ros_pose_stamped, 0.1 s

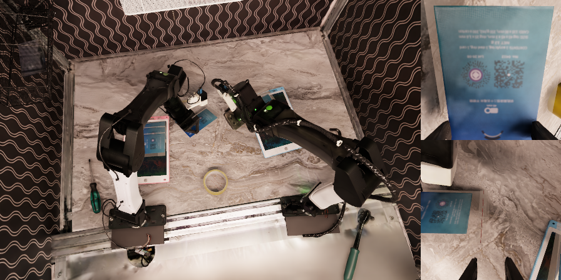R 329 -47 126, 46 32 -83, 58 -82 1, 27. L 310 101 68, -27 -34 -90, -73 -54 43, 75. Camera -25 36 918, 31 -1 -95, -7 -100 -2
right_pose: {position: {x: 0.3293, y: -0.0467, z: 0.1264}, orientation: {x: -0.912, y: -0.291, z: -0.278, w: 0.086}}
right_gripper: {position: 0.0268}
left_pose: {position: {x: 0.3103, y: 0.1010, z: 0.0680}, orientation: {x: 0.876, y: -0.427, z: -0.049, w: 0.219}}
left_gripper: {position: 0.0751}

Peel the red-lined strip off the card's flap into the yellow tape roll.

right_pose: {position: {x: 0.3293, y: -0.0467, z: 0.1264}, orientation: {x: -0.912, y: -0.290, z: -0.278, w: 0.086}}
right_gripper: {position: 0.0264}
left_pose: {position: {x: 0.3174, y: 0.0969, z: 0.0811}, orientation: {x: 0.874, y: -0.427, z: -0.028, w: 0.229}}
left_gripper: {position: 0.0618}
